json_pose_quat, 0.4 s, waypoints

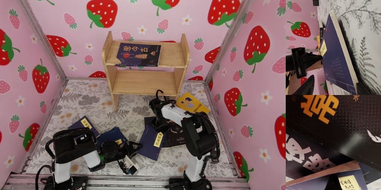R 283 -166 37, -2 1 -100, -72 -69 1, 0. L 174 -46 40, 37 -87 -34, -13 31 -94, 60. Camera -120 -62 872, 64 0 -77, 1 -100 1
{"right": {"position": [0.283, -0.166, 0.037], "rotation": [0.001, -0.920, 0.392, 0.011], "gripper": 0.000}, "left": {"position": [0.174, -0.046, 0.040], "rotation": [0.117, -0.161, 0.801, -0.564], "gripper": 0.060}}

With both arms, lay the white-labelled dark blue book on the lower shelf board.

{"right": {"position": [0.287, -0.157, 0.028], "rotation": [-0.012, -0.919, 0.394, 0.022]}, "left": {"position": [0.176, -0.050, 0.036], "rotation": [0.108, -0.155, 0.807, -0.560]}}
